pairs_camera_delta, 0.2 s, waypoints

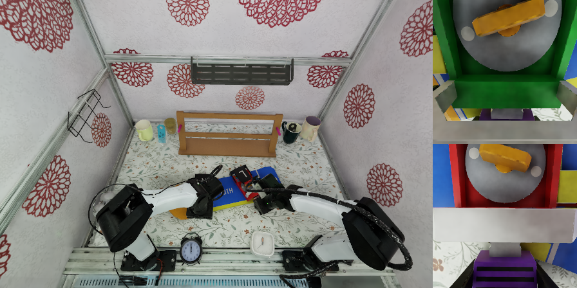R 202 268 886, -18 37 91, 88 -35 32, 54. L -65 304 846, 0 59 81, 100 3 -3, 54. Camera 876, 1 -64 -77

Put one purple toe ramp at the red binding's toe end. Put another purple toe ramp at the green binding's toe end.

R: position x=-3 y=-4 z=+2 rotation rx=-0.1 ry=-0.2 rz=+0.3 grip=-25 | L: position x=+0 y=-3 z=+3 rotation rx=-0.4 ry=-0.1 rz=+0.3 grip=-25
